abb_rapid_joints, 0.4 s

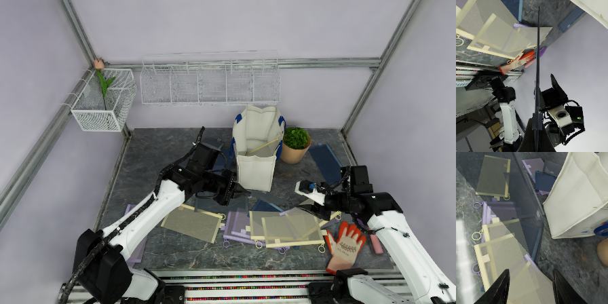R joints 5 59 52 -50 -38 -59, 243 -182 208, 39 64 -66, 92 -35 20, 48. L joints -33 82 72 -37 44 -100, 246 3 258, 1 -84 -54, 75 -35 56, 3. Camera -109 70 900, 63 -2 -78, -2 -100 0
T_ROB_R: MoveAbsJ [5.2,59.2,51.7,-49.8,-37.8,-59.2], vmax, fine, tool0;
T_ROB_R: g_MoveTo 47.6;
T_ROB_L: MoveAbsJ [-32.8,82.1,71.9,-37.5,44.0,-99.9], vmax, fine, tool0;
T_ROB_L: g_MoveTo 3.0;

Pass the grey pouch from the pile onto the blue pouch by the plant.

T_ROB_R: MoveAbsJ [10.2,51.2,47.2,-39.4,-43.3,-60.6], vmax, fine, tool0;
T_ROB_R: g_MoveTo 47.9;
T_ROB_L: MoveAbsJ [-22.6,79.7,82.0,-54.9,56.1,-104.6], vmax, fine, tool0;
T_ROB_L: g_MoveTo 0.0;
